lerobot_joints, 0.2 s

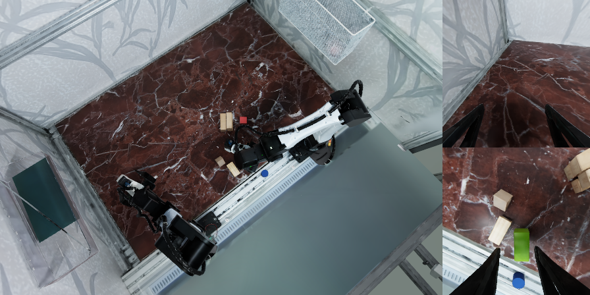R joints 74 87 53 -39 10 46, 113 -14 62, 24 22 -95, 46 -89 -9, 51. L joints 17 77 7 47 0 0, 312 395 70, 88 26 -39, 29 -96 0, 92. Camera -10 188 1064, 21 -16 -96, -60 -80 0
{"right_j1.pos": 74.1, "right_j2.pos": 86.9, "right_j3.pos": 52.8, "right_j4.pos": -39.4, "right_j5.pos": 9.8, "right_j6.pos": 46.2, "right_grip.pos": 55, "left_j1.pos": 17.0, "left_j2.pos": 76.9, "left_j3.pos": 7.0, "left_j4.pos": 47.2, "left_j5.pos": -0.3, "left_j6.pos": 0.3, "left_grip.pos": 100}

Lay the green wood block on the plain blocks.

{"right_j1.pos": 74.1, "right_j2.pos": 86.9, "right_j3.pos": 51.7, "right_j4.pos": -39.5, "right_j5.pos": 10.5, "right_j6.pos": 46.6, "right_grip.pos": 54, "left_j1.pos": 17.0, "left_j2.pos": 76.9, "left_j3.pos": 7.0, "left_j4.pos": 47.2, "left_j5.pos": -0.3, "left_j6.pos": 0.3, "left_grip.pos": 100}
